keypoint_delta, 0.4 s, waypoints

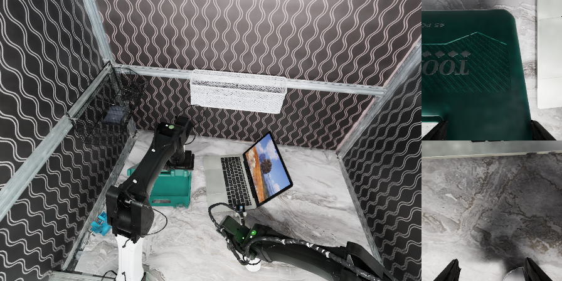R 137 827 271, 3 90 44, 100 -4 3, 60. L -100 689 477, 0 99 16, 100 0 0, 74. Camera 876, 3 74 68, 100 -3 0

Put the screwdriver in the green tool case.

R552473506510515459493516457 L500497501494500505503499506
